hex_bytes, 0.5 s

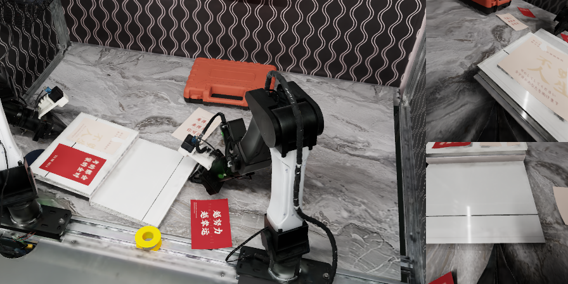R -52 924 820, -71 65 28, 38 2 92, 0. L -412 914 985, 81 57 14, 30 -20 -93, 0. Camera 938, 0 70 72, 100 0 0

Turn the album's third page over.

8537FD8077FF8857FAFFF800800800800800800FFF
